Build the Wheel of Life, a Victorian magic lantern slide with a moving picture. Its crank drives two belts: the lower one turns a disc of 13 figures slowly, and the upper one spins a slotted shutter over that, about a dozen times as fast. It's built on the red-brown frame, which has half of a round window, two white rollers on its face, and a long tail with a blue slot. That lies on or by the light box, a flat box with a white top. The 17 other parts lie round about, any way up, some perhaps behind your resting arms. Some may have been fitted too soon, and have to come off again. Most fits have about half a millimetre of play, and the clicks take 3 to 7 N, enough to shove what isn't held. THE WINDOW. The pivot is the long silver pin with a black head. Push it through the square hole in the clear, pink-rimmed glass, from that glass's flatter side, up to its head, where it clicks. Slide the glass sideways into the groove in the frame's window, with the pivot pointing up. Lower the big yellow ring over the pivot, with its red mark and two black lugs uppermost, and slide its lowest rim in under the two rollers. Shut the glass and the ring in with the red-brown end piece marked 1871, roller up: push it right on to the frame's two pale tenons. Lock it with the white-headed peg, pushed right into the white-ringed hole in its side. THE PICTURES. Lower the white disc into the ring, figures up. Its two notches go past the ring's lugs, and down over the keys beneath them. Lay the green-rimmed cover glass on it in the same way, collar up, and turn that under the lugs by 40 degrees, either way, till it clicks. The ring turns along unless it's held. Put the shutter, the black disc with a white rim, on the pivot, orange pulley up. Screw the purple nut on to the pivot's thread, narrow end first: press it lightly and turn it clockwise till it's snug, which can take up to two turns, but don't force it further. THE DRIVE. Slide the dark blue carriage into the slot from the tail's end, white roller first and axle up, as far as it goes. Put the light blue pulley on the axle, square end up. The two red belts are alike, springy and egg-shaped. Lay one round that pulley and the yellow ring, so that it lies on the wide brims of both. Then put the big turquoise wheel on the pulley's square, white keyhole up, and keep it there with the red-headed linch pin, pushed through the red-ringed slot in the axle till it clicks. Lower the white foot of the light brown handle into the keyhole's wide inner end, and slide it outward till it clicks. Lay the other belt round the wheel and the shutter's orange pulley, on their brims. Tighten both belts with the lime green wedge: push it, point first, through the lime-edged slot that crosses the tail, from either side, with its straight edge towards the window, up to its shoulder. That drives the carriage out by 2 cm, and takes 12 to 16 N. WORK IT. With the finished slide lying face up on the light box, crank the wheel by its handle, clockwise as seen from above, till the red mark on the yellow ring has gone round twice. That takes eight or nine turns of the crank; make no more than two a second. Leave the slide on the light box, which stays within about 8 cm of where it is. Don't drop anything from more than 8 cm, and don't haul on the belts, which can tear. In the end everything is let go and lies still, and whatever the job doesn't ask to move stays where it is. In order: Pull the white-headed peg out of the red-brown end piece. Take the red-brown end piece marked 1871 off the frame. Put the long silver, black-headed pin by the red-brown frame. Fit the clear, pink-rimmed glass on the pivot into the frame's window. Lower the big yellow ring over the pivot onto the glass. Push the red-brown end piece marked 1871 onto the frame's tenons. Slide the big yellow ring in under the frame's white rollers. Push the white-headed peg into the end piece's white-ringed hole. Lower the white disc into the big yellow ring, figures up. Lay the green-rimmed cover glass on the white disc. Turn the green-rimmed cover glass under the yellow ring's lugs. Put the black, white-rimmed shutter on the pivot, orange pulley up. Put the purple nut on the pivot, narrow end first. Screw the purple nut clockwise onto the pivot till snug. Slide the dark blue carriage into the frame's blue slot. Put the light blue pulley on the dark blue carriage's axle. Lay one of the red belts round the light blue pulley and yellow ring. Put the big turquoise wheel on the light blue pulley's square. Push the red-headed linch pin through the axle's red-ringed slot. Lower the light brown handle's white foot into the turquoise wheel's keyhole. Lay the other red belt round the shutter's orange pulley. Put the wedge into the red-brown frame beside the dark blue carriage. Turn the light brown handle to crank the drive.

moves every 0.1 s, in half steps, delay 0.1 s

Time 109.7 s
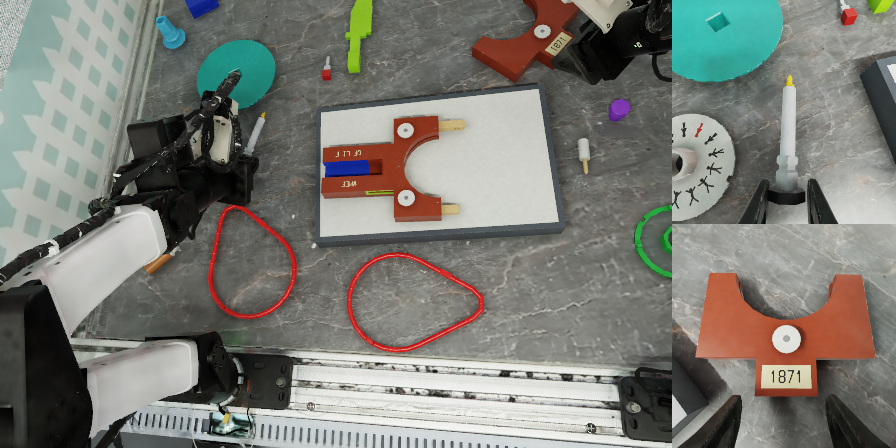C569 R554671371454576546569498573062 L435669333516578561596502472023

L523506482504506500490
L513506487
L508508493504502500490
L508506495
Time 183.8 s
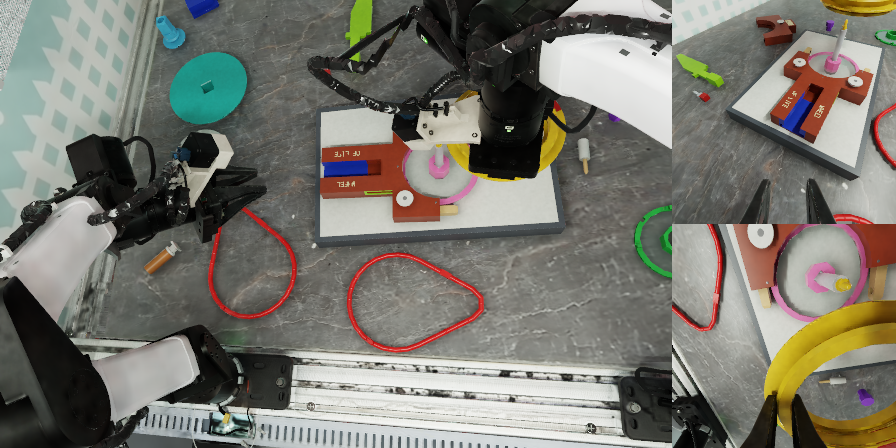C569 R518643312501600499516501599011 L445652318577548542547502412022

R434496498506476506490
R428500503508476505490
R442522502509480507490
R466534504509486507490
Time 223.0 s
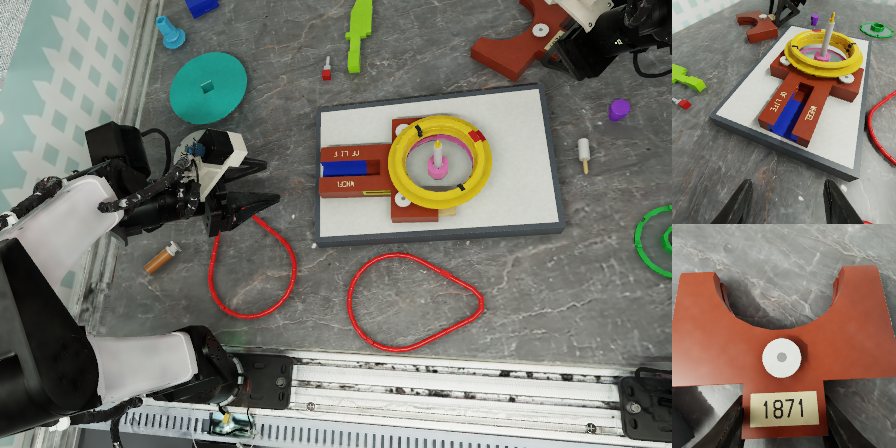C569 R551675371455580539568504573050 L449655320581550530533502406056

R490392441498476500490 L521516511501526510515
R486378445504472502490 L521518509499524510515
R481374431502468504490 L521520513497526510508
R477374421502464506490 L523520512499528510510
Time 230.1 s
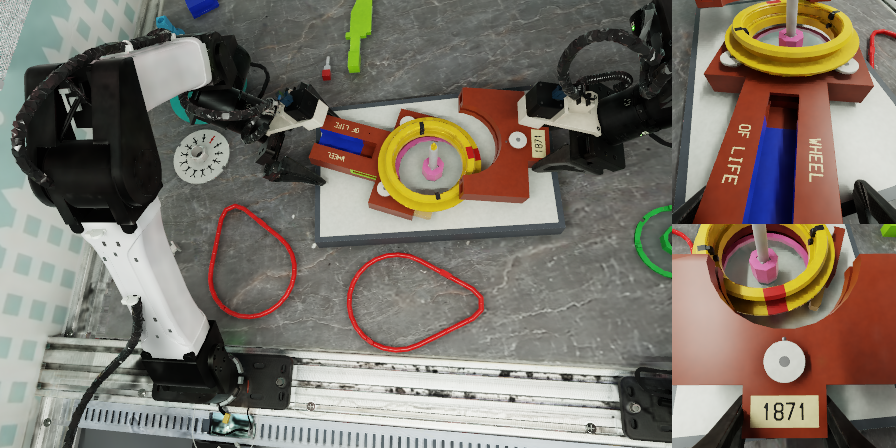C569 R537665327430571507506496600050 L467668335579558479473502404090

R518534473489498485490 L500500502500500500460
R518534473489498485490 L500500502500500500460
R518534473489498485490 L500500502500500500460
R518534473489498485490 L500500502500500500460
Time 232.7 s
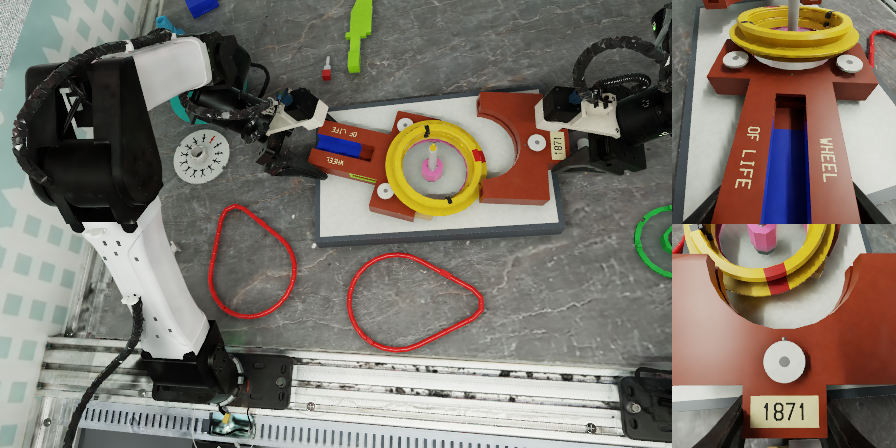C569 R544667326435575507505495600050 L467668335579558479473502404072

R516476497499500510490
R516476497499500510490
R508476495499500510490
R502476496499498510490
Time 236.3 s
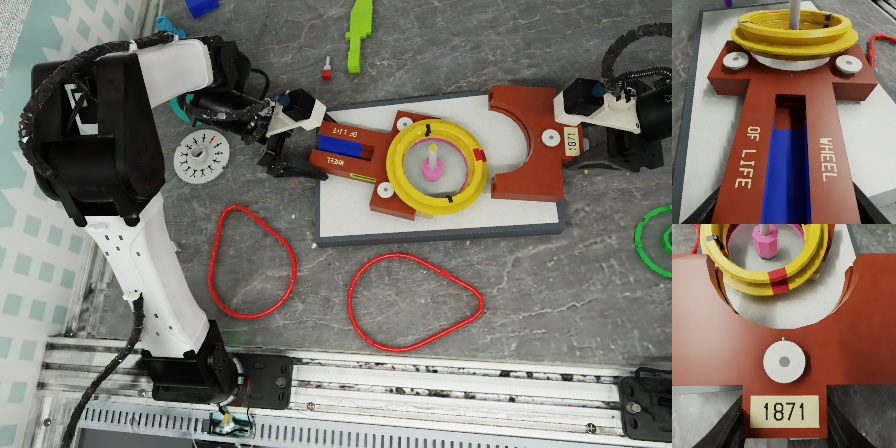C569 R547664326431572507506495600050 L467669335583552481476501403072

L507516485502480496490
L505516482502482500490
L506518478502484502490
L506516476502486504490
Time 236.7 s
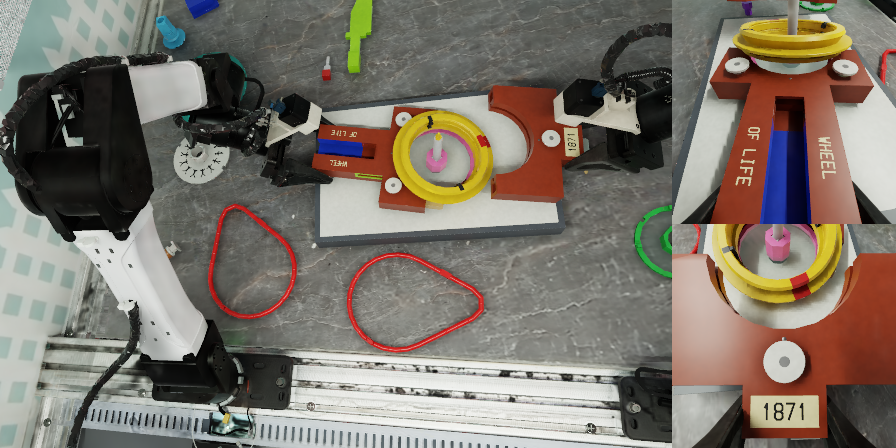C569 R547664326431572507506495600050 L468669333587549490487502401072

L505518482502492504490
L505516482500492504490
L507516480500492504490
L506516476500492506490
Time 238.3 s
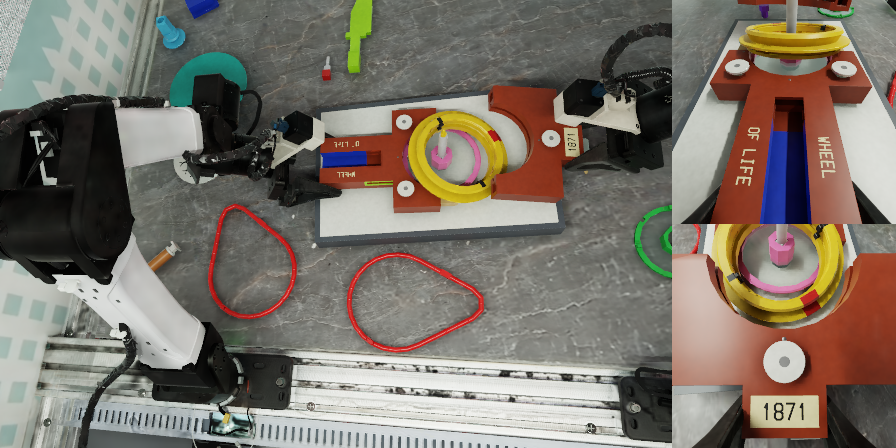C569 R547664326431572507506496600050 L469669329588548502501503400072

L499516486498502506490
L499516486498504506490
L499516486498504506490
R514508499499498488490 L500506496498502502514
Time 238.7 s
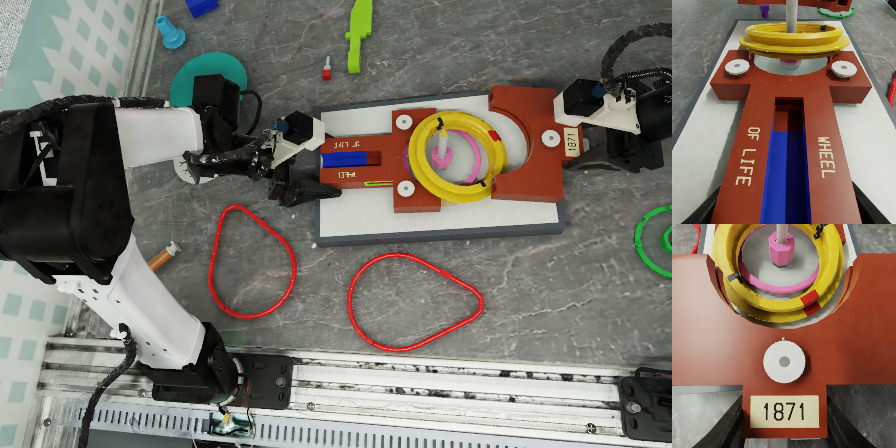C569 R547664326431572507506496600050 L469669329588548502501503400072

R528516498497498478490 L500496504500500498500
R534518500496498474490 L498498504500500500519
R536516504496496472490 L496498506502500500507
R537514510498496474490 L490478503
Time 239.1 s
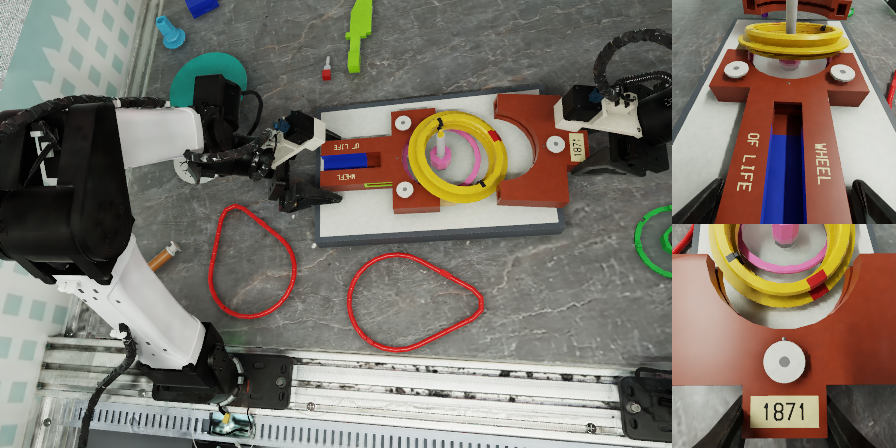C569 R550666325438579505505498600050 L470669328587548501501501400090

R535514510498496474490 L484462503
R532516506497496478490 L480450503
R524516504497496484490 L484452507
R516512505497496490490 L487446515510500495500
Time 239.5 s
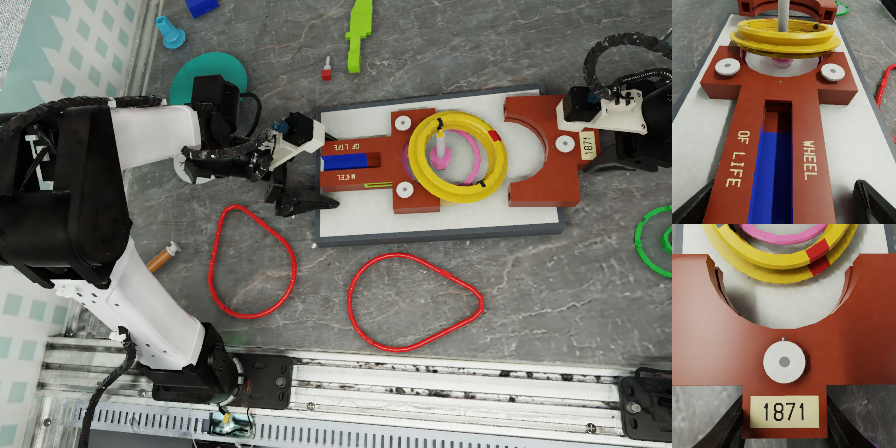C569 R554667326446584505504497600050 L468667326586551499500498400091

R512510505498498494490 L489446517512500493500
R510508505 L489444517511500491500
R509508507 L489442519513500491500
R509506507 L489444519513500491500
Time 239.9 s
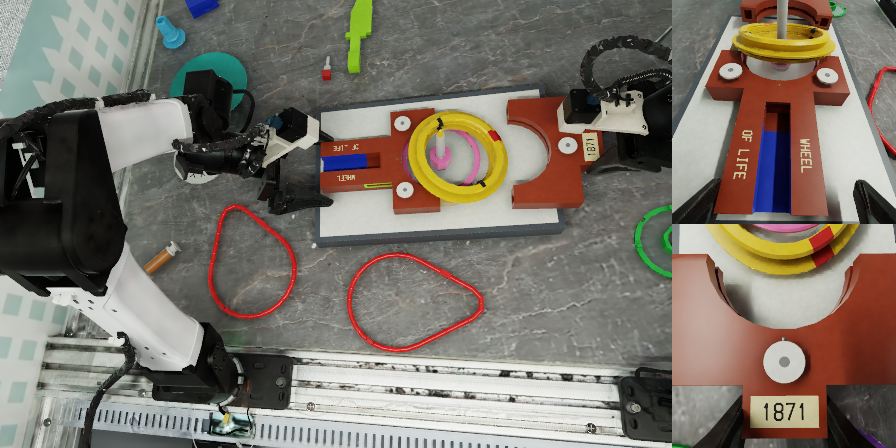C569 R554667325448585504504497600050 L467665326586552498500497400091

R506506506 L491444521513500491500
R504504502 L491444521513500491500
L491448521513498491500
L493454520513498491500
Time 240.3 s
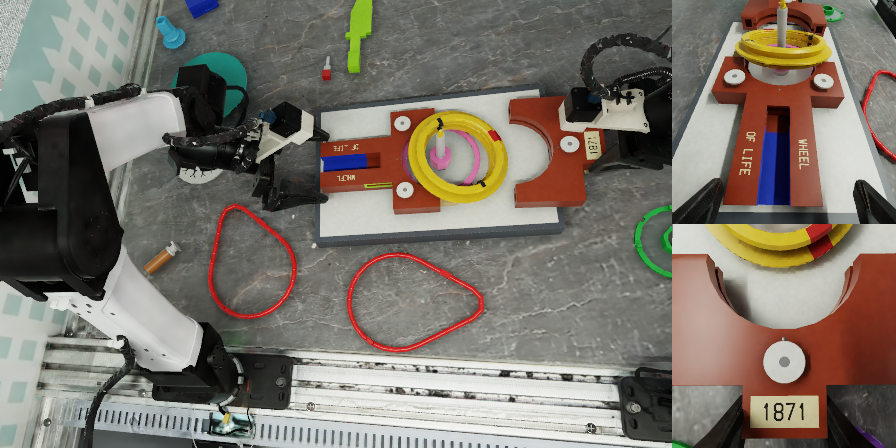C569 R555668326449586504503498600050 L466662326586552498499497400091

L495458518513498491500
L497462520513500491500
L497462520515500491500
L498462522515498491500
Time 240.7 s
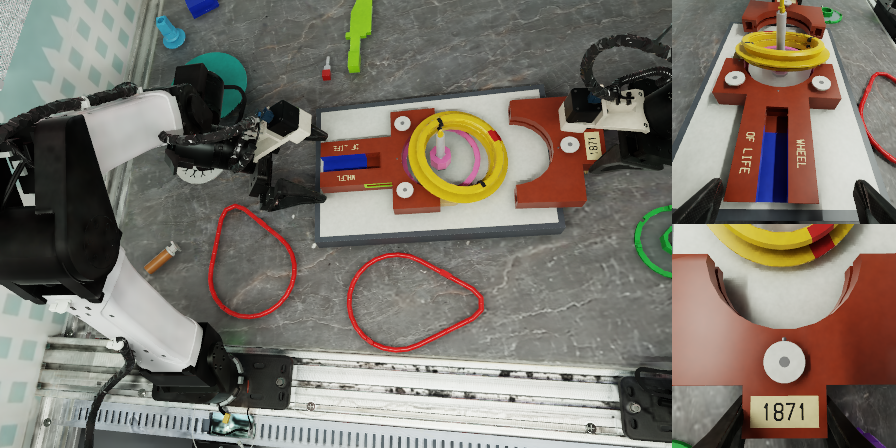C569 R555668326449586503503498600050 L466661326586552498499497400091

L498464522515498491500
L497466520513498491500
L501474514509500491500
L504484506503500492500
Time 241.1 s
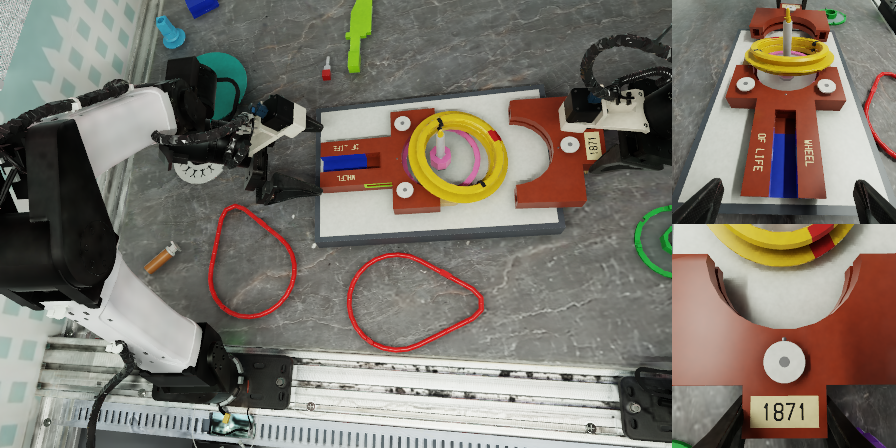C569 R555668326449586503503498600050 L465658329586551502500503400091

L506490500500500494500
L504496498
hold
hold
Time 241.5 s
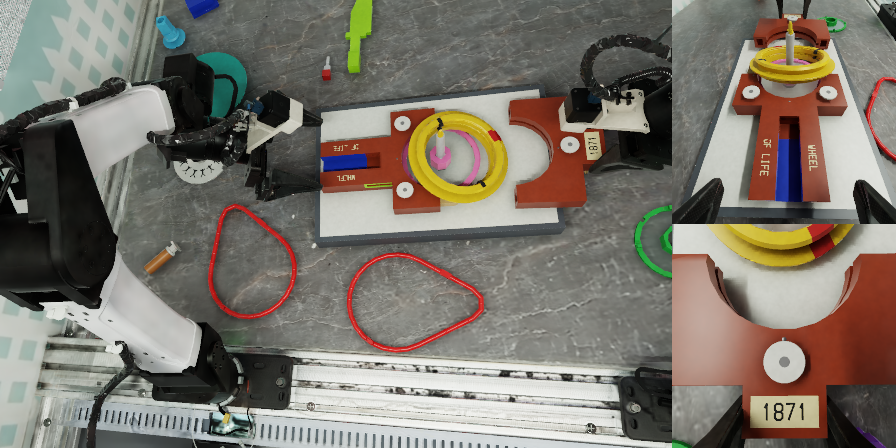C569 R555668326449586503503498600050 L465657329587549502500504400091

hold
hold
R512498501500498500490 L513502485487500513492
R526496500500494500490 L526504474476500526492
R536496504 L538498469471504540486
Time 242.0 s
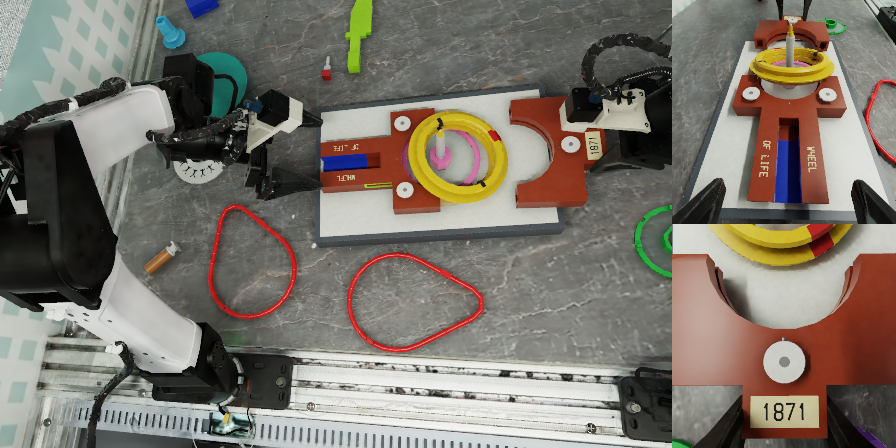C569 R557668327449586503503498600050 L467656327587550500500500400083

R540496503500494500490 L542498473469506550490
R536496500498492500490 L539498481472506558487
R536496498498492500490 L535502482474504564491
R522498493498492500490 L533506480478502566487
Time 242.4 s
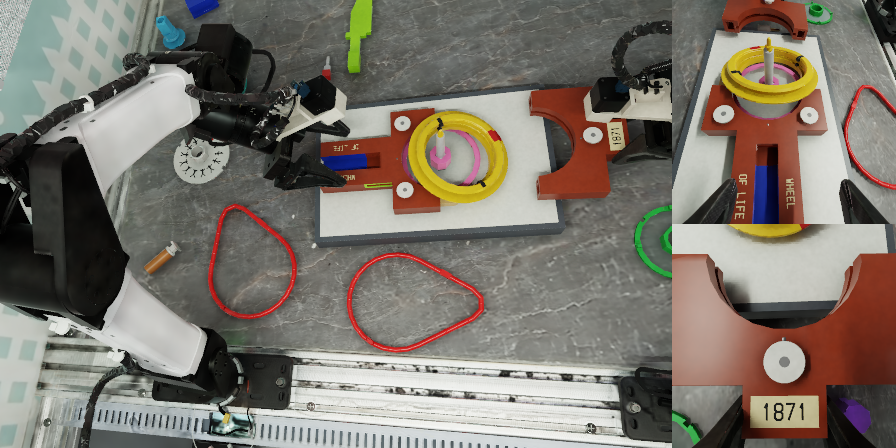C569 R564667329449586504502497600050 L477651324574566487493489401066

R509498489496494500490 L531512480481500567491
R499500486496494500490 L531518482487498567486
R497500488 L533524486490496565490
R497500490 L537528487498496562485
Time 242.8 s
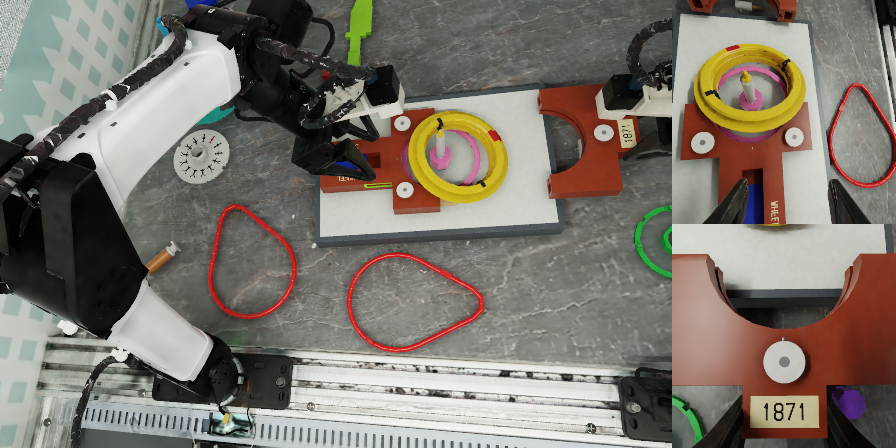C569 R566667329448586503500497600050 L488647320555581481490483402049

R497500490 L541528491504496560490
R497500492 L548526495512494557485
R498500494 L552526498518492555490
R498502496 L526528506515490543494
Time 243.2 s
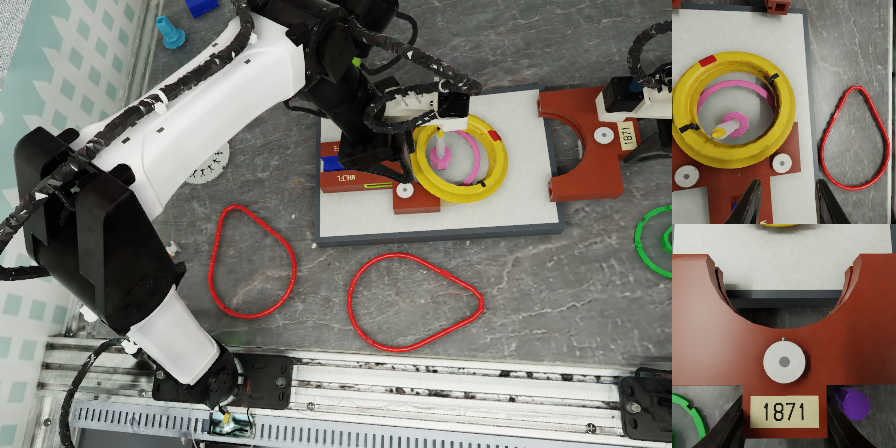C569 R565667328448586502500498600050 L500646316536592482490485402030

L523530508517488539500
L519532511519488537500
L527530512520488535500
L523528510518492527500
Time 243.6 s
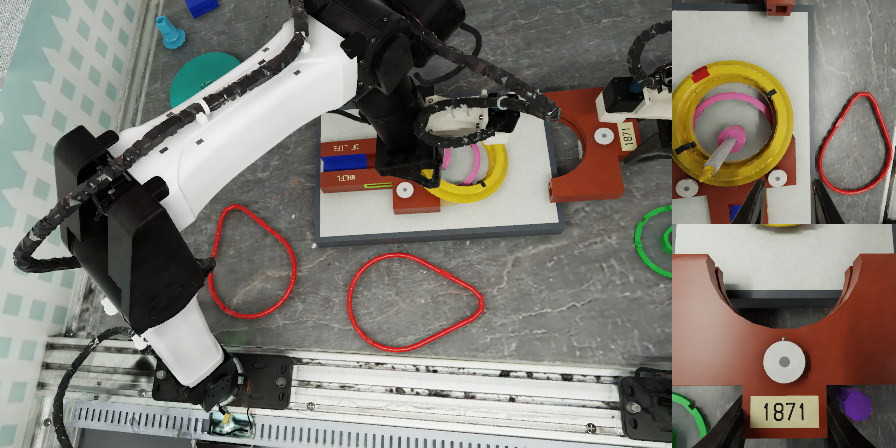C569 R565667328448586502499498600050 L506647314524596489493490401029

L515526513518492525500
L509526517518490523500
L511526521518490523500
L513526517515492521500
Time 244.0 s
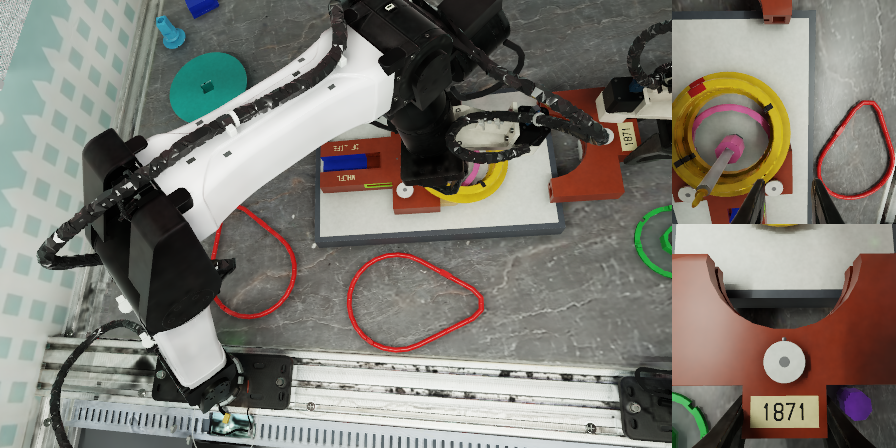C569 R565667328448586502499498600050 L510648312519598494495494400029

L511526515515494521500
L509524517515494519500
L509524517515494519500
L509524519515494519500
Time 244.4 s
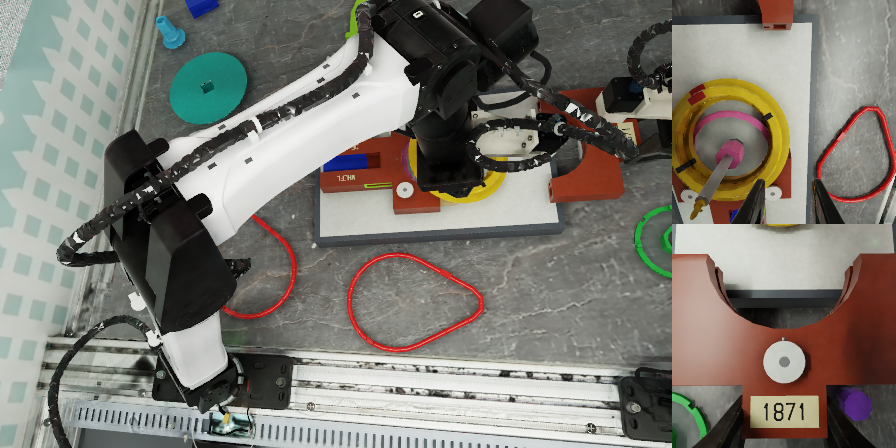C569 R565667328448586502499498600050 L513648311514599497496497400029

L503524520513494517500
L497524520511494513500
L493522520511494511500
L495522520511496511500
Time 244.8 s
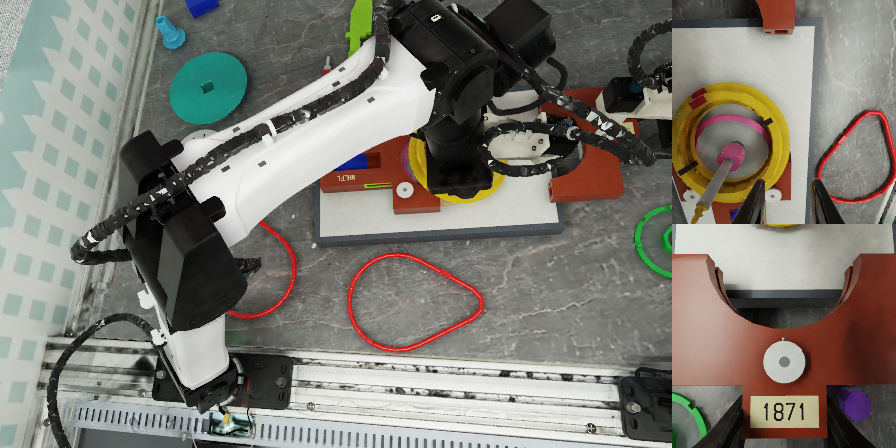C569 R565667328448586501499498600050 L514648311512599498496499400029

L495522520511496511500
L497520518509496509500
L499516514507498508500
L503506510
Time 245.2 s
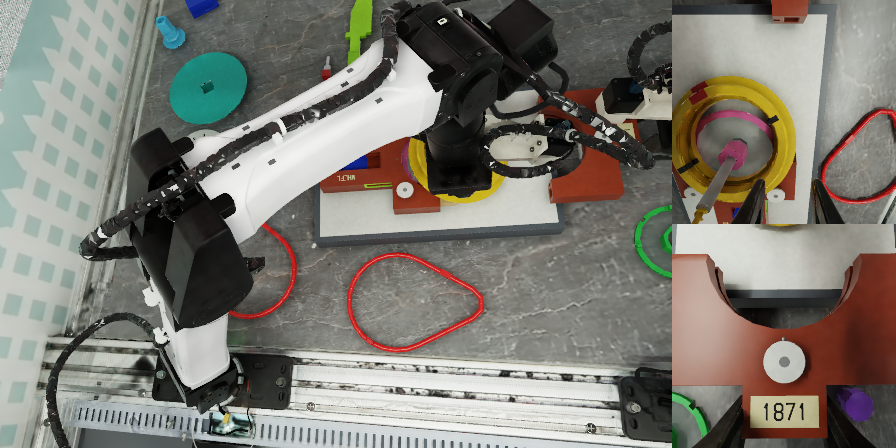C569 R565667328448586501499498600050 L513651313507600501498501400029

L505498508
L506494504
L504496502
hold
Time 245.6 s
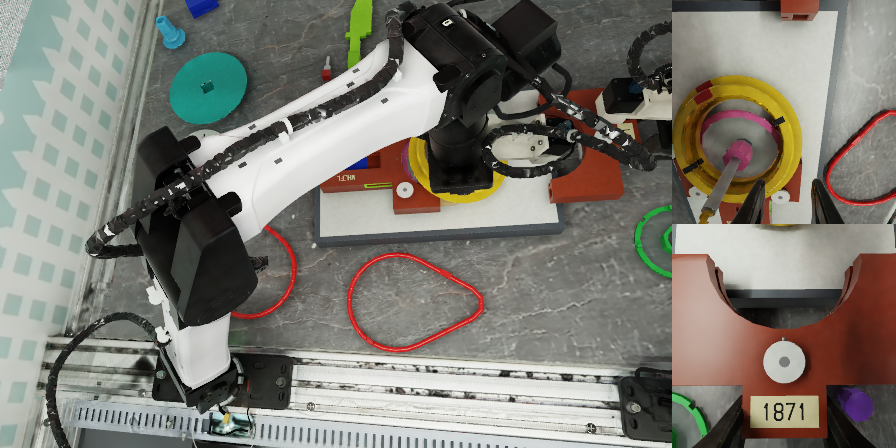C569 R565667328448586501499498600050 L513651314507600503498503400029

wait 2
L502518500498502500500
L504534502496502500500
L504546502496504500500
L500552500494504502500
L496548496494502504500
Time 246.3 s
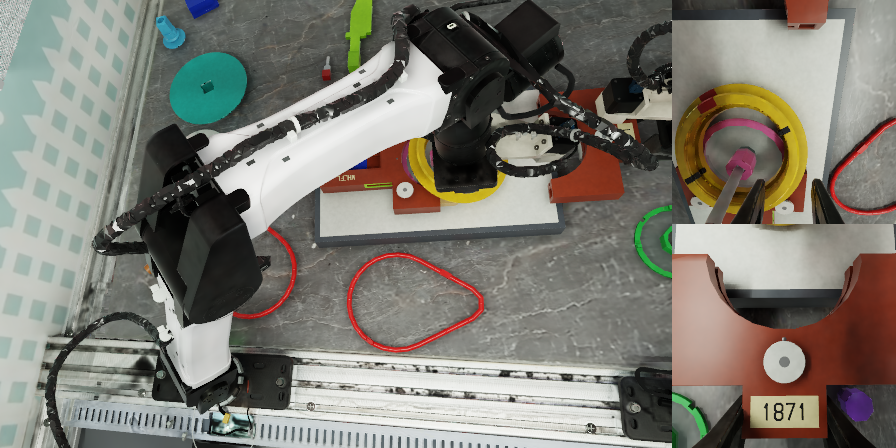C569 R565667328448586501499498600050 L514655315508600503498504400029

L496540496494502502500
L496530494494502502500
L493530492494502502500
L491530493494502502500
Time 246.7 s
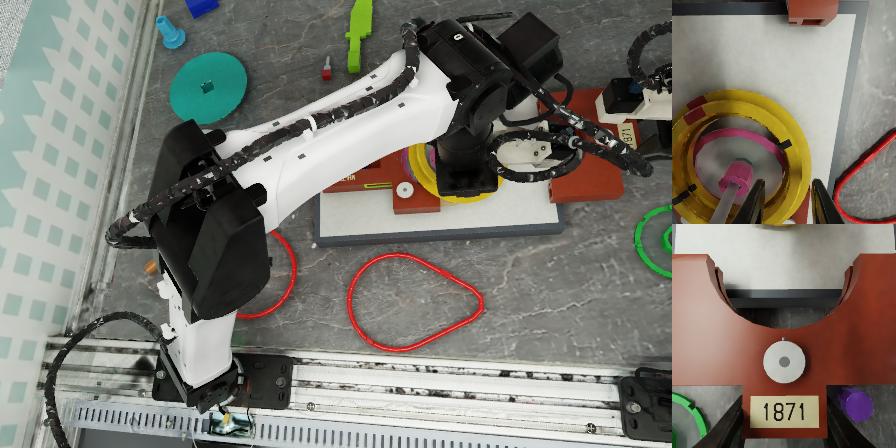C569 R565667328448586501499498600050 L515658315507600503498503400029

L491534493494502502500
L491536491494502502500
L491530491494502502500
L491524491494502502500
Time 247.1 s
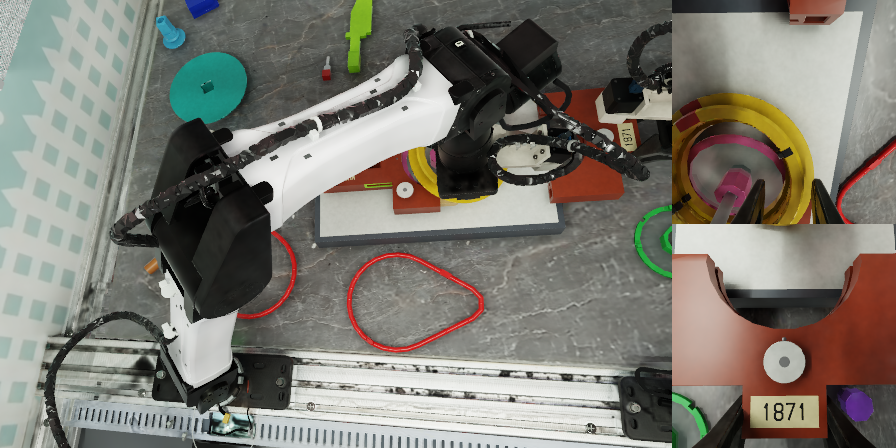C569 R565667328448586501499498600050 L515661315507600503498503400029

L491518493494502502500
L491516491494502502500
L489516491494502502500
L491514491494502502500
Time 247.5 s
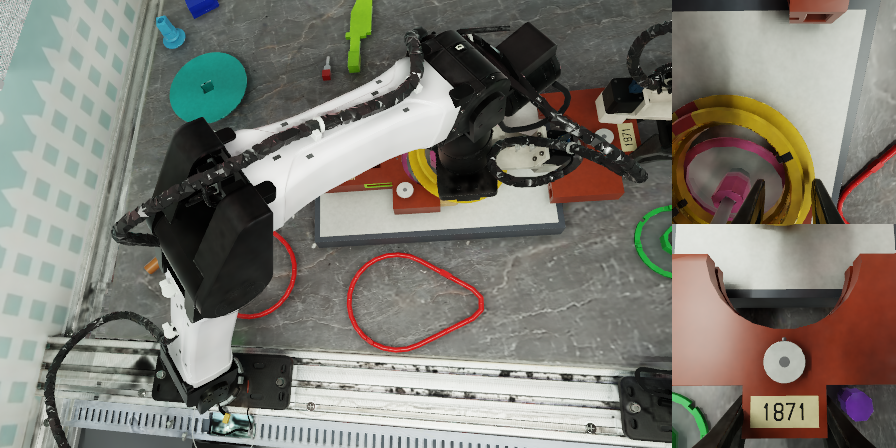C569 R565667328448586501499498600050 L515662315507600503498503400029

L494508494
L498504498
hold
hold
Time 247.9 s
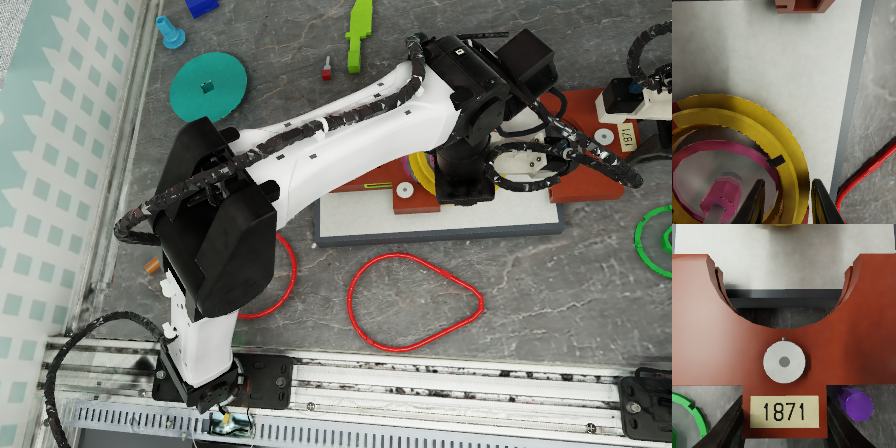C569 R565667328448586501499498600050 L514663314507600501497501400029

hold
hold
L500500500500500502471
L500500500500500500471
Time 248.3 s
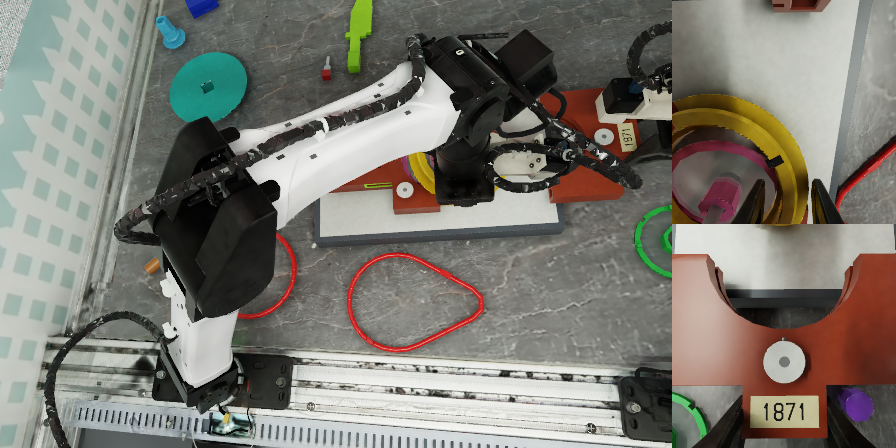C569 R565667328448586501499498600050 L514663314507600500496501400011

L500500500500500500489
L498498502500500502490
L500500500500500502490
hold
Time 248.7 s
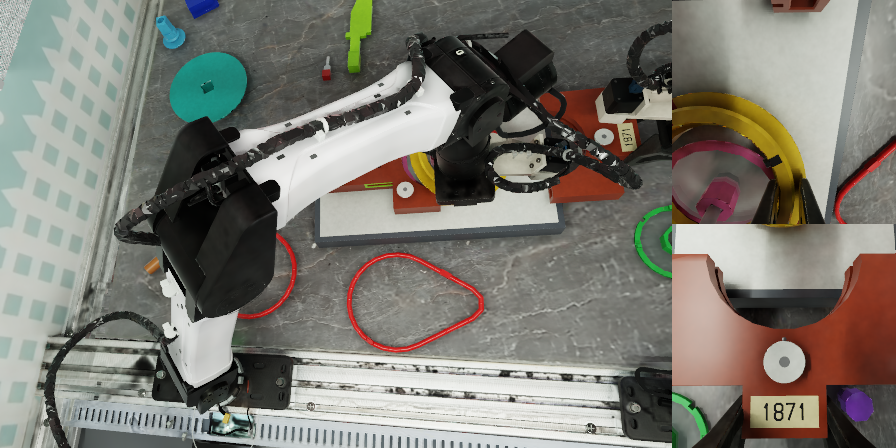C569 R565667328448586501499498600050 L514663314507600500496501400011

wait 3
L508490505501502490490
L520482507502504478490
L510480505502502470490
L498478504502500468490
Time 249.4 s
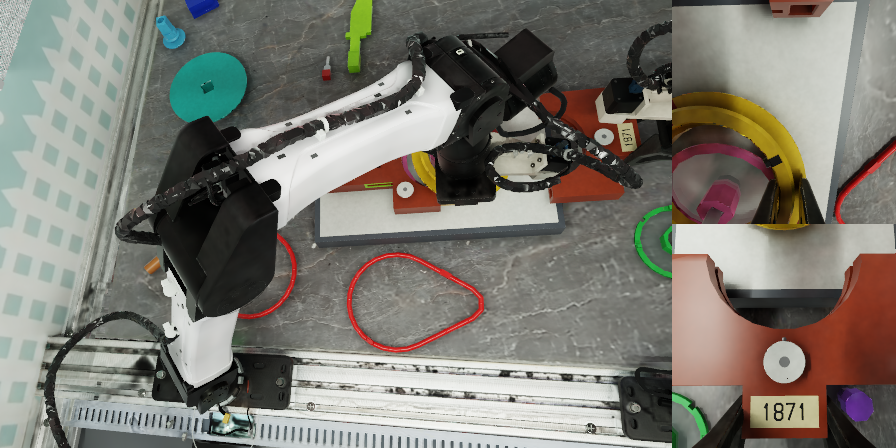C569 R565667328448586501499498600050 L515663314510599500495500400011

L490478505502500468490
L486480503500500472490
L482482503502500474490
L478482503502498474490
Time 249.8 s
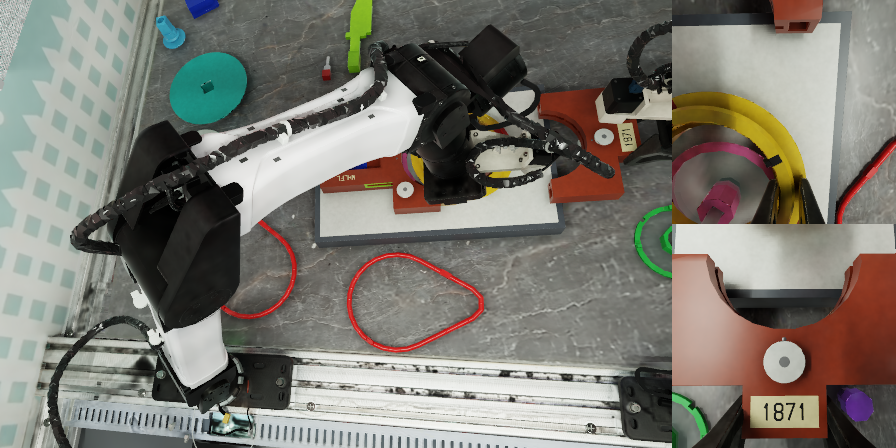C569 R565667328448586501499498600050 L514662314525597499496500400011

L480484503503498480490
L478490503501496488490
L476492506501496492490
L476494506502496494490
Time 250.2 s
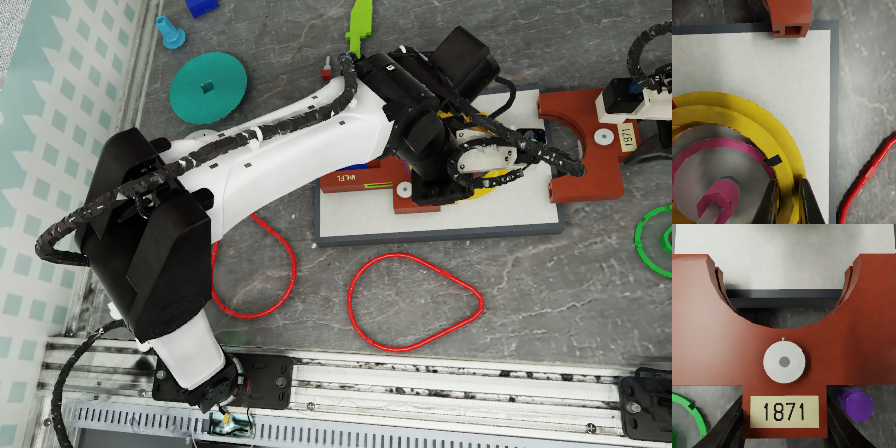C569 R565667328448586501499498600050 L513661314533594498494500400011

L478494505502494498490
L480496505502494500490
L480496507502492500490
L480496505502492500490
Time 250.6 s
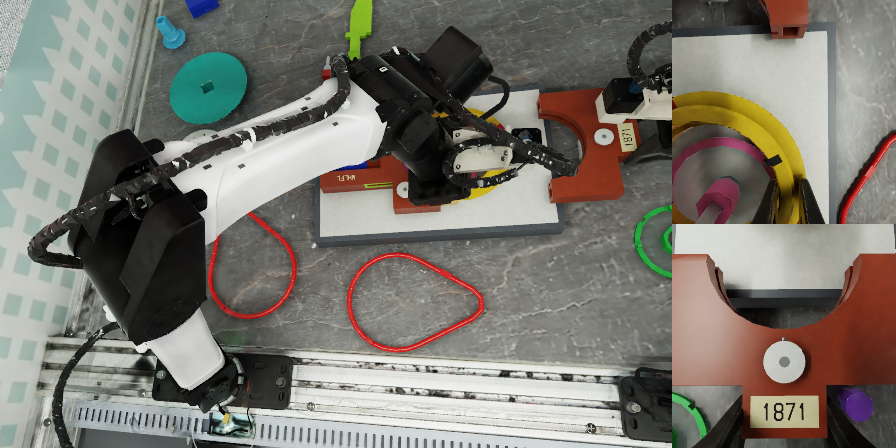C569 R565667328448586501499498600050 L513661314535594498494500400011

L480496505502494500490
L482496505502494502490
L484496505500494504490
L492496503
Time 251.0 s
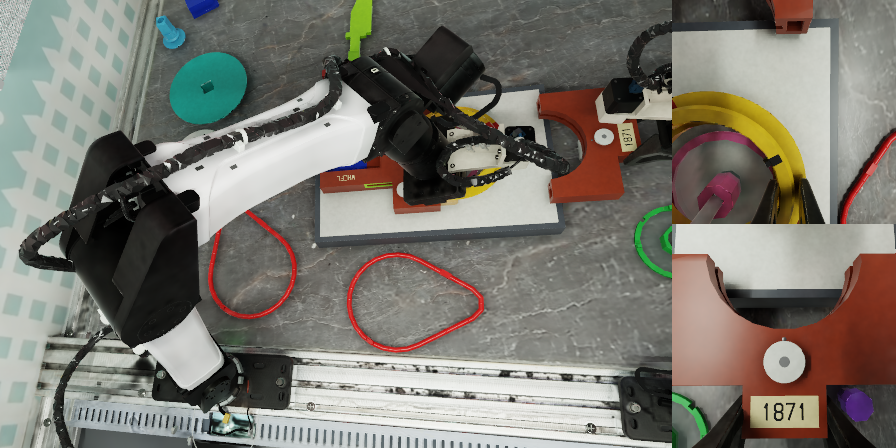C569 R565667328448586501499498600050 L511661315535594499497500400011

L500496496
L508494495
L508494495
L508494495
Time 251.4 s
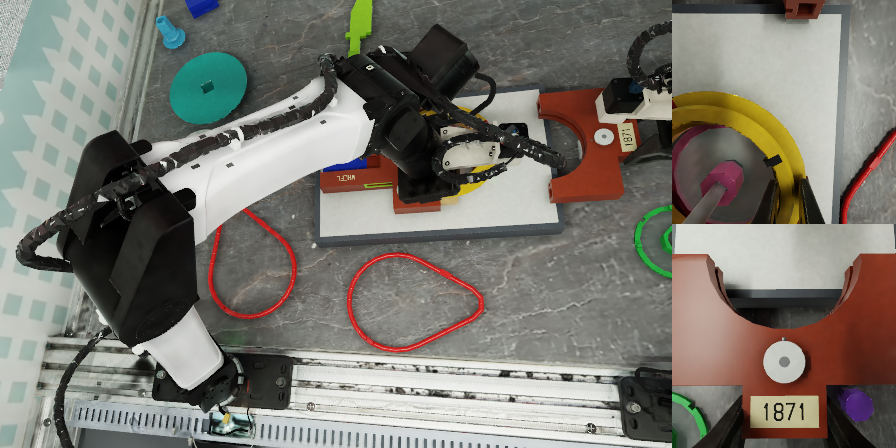C569 R565667328448586501499498600050 L510661315533594499498500400011

L508494497
L506494500
L506494500
L506494500
L504496500
L504496500
L506494500
L504496500
L504496500
L504496500
L504496500
L504496500
L504496502
L504496502
L502496502
L502496502
L502496502
L502496502
L502498502498498498490
L500500502496494498490
L496500502496496498490
L494500502
L490500501
L488500499
L484500499
L480500497
L478504496
L478506494
L482508495
